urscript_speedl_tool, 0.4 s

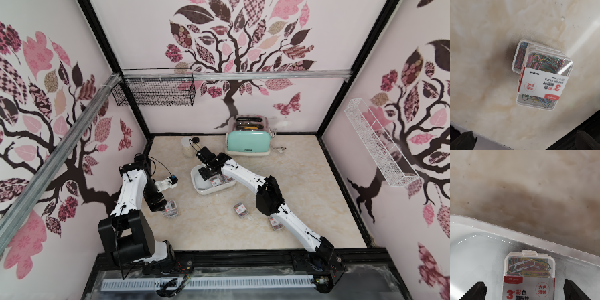R -100 837 552, -25 87 42, 81 -5 59, 68. L -311 757 346, 0 100 -1, 62 0 -79, 85. Camera 886, -1 76 65, 100 1 0

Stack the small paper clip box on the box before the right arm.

speedl(in_tool([0.013, -0.002, 0.014, 0.01, 0.06, 0.02]), a=5) # right
rq_move(67) # right
speedl(in_tool([0.000, 0.000, 0.000, 0.00, 0.00, 0.00]), a=5) # left
rq_move(23) # left
